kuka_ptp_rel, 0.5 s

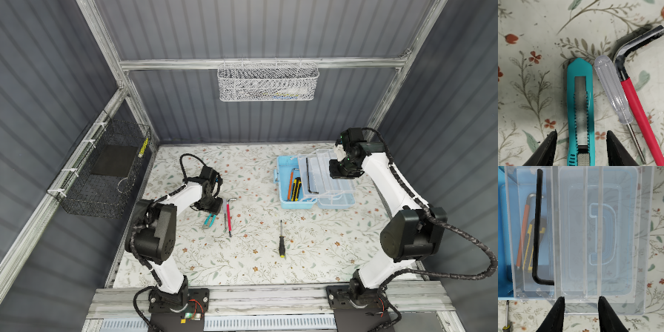R joints 3 97 92 -63 2 5, 390 -288 190, 36 0 -93, -3 -100 -1, 29. L joints -14 100 63 -41 2 6, 335 216 36, 18 -8 -98, -35 -94 1, 45. Camera -122 54 884, 63 0 -77, -2 -100 -2

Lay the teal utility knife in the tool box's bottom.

R: GRIP(29.9)
L: PTP_REL {A1 -0.07, A2 1.08, A3 -1.31, A4 2.39, A5 -0.03, A6 -0.07}
L: GRIP(45.2)
